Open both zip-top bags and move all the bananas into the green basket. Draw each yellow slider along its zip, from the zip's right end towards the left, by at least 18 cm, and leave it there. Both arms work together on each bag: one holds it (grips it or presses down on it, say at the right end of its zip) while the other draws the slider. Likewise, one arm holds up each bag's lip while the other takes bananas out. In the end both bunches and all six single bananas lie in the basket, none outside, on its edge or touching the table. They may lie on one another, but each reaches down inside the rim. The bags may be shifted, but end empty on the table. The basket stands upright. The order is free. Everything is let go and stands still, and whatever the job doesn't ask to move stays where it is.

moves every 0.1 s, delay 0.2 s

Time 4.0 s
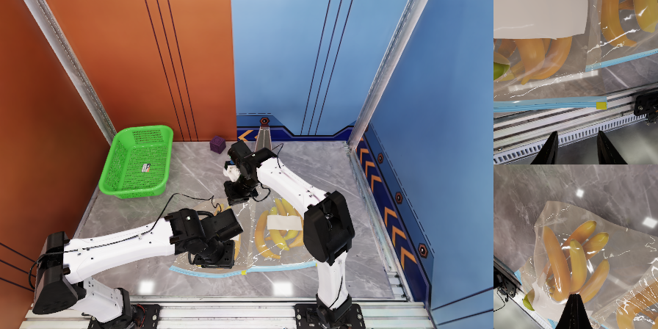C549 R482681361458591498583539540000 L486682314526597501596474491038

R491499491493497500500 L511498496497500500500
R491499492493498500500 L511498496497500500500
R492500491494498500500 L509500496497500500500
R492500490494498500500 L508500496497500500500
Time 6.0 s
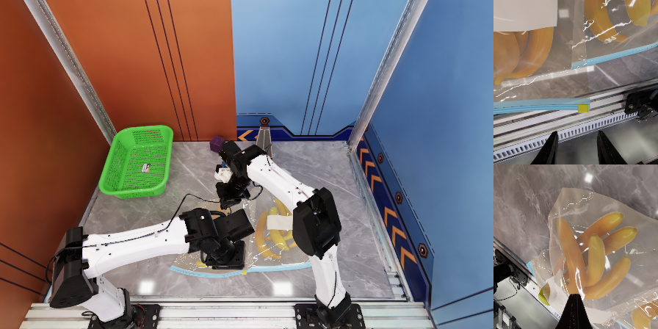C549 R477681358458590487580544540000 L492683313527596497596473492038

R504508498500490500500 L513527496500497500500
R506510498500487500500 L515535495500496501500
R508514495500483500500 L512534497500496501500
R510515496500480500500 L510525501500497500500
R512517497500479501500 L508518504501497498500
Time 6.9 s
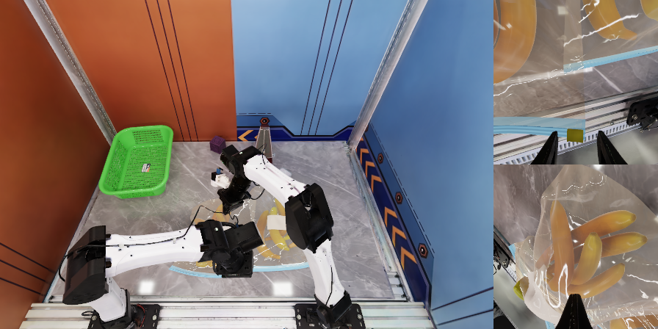C549 R480689356463589475565544561000 L498695311528596496596472496036

R506521497499496499500 L498508501501500501492
R506520496498498498500 L497508501501500501492
R507519497499498497500 L496508501501500501492
R508517497499499496500 L490506502501500501492
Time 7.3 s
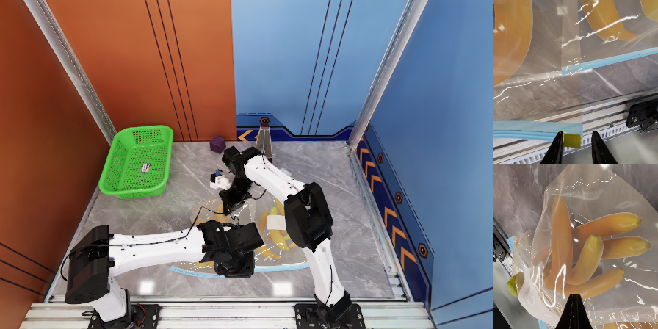C549 R480690356461588474561546564000 L498695311528596496596472496025

R508517497499499496500 L485503502501500501492
R508517497499499496500 L476499503501500500492
R508517497500499495500 L468495503501500500493
R508517498500499495500 L457495504501500500495
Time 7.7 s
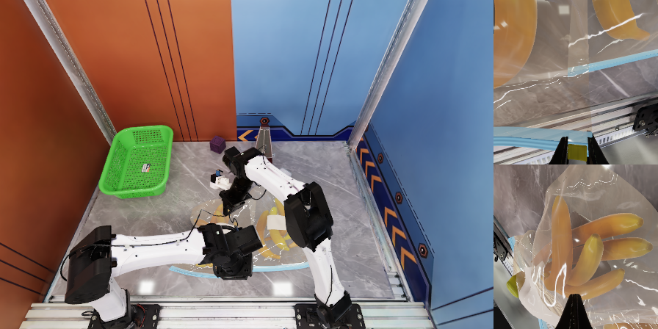C549 R479690356460588473560547564000 L496698310528596496596472495016

R509517498500499495500 L452495505501500500495
R509516498500499494500 L461495505501500500506
R509516498500499494500 L461495505
R509516498500499494500 L459494505
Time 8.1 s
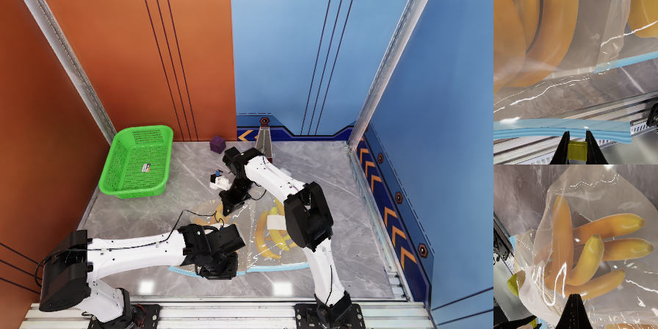C549 R479690356459587473560548564000 L482698311528596497596472495015

R509516498500499494500 L463494504
R509516498500499494500 L461494505
R510516498500499494500 L460494505
R510516498500499494500 L464494504
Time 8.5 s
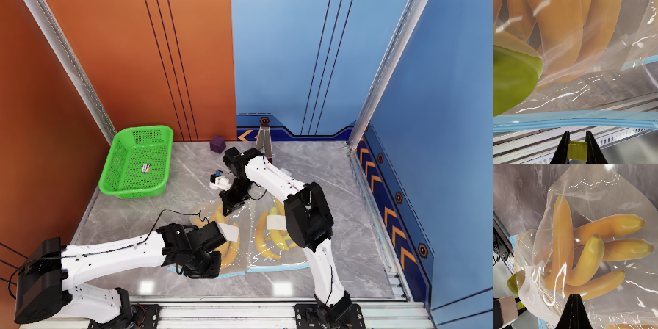C549 R479690356458587473560548564000 L473698311527596497596473495015

R510516498500499493500 L461494504
R510516498499499493500 L460494504
R511516498499499493500 L465494503
R510516498500499493500 L463494503
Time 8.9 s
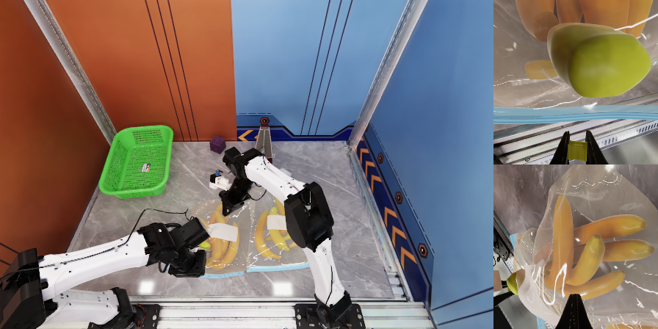C549 R479690356458587473559549564000 L459698313527596497596473494015

R510516498500499493500 L461494502
R510516498500500493500 L466494501
R510515498499500493500 L465494501
R510515498499500493500 L462494501
